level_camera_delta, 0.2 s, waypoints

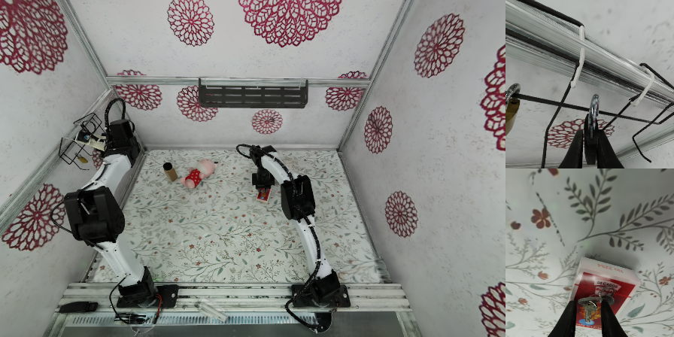R 54 841 578, 0 100 -1, 100 0 1, 23. L -604 567 597, -94 18 28, 16 -50 85, 12. Camera 878, 1 76 65, 100 -1 0

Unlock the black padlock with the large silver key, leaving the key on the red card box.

R500479500505500502499 L491500494500498500488
